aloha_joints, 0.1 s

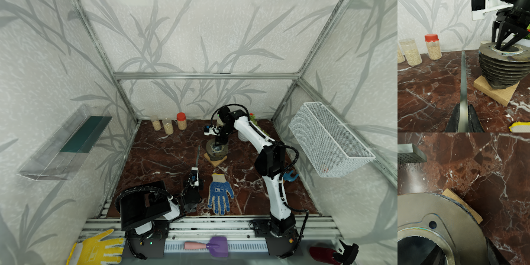R joints 25 134 131 -76 -17 -54, 431 -53 128, 4 34 -94, 98 -17 -2, 43. L joints -66 100 15 75 -61 -7, 248 76 118, 99 -13 -11, -13 -99 -1, 8. Camera -50 61 798, 64 0 -77, -1 -100 0
[-1.159, 1.746, 0.270, 1.305, -1.062, -0.127, 0.08, 0.441, 2.347, 2.288, -1.324, -0.299, -0.942, 0.46]

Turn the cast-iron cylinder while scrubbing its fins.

[-1.154, 1.723, 0.266, 1.272, -1.047, -0.139, 0.00, 0.439, 2.309, 2.200, -1.257, -0.269, -0.865, 0.00]
